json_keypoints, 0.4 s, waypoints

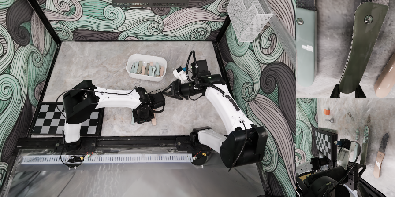R 199 -144 191, 14 79 -60, 5 -61 -79, 30. L 122 -37 27, -4 -2 -100, 21 -98 1, 20. Camera -174 -45 847, 47 -2 -88, -1 -100 1
{"right": {"points": [182.1, -238.9, 263.3, 197.6, -129.3, 210.9, 200.1, -159.5, 171.7]}, "left": {"points": [126.7, -35.1, 146.9, 126.3, -56.8, 27.2, 117.9, -17.7, 26.8]}}

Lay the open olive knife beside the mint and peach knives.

{"right": {"points": [186.0, -237.1, 266.1, 200.0, -125.0, 218.3, 203.4, -154.2, 177.4]}, "left": {"points": [118.9, -37.6, 141.6, 111.6, -47.2, 21.7, 107.9, -27.5, 22.1]}}
